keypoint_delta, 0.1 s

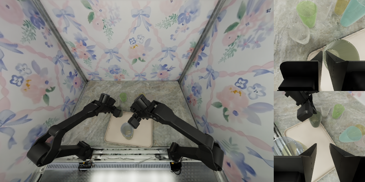R -2 562 259, -44 82 36, 61 -2 79, 28. L -179 680 355, 36 83 43, 84 -9 -53, 5. Camera 795, 0 78 63, 100 0 0

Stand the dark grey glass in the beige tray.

R526519549509499521514502504 L485513486500502495508502492
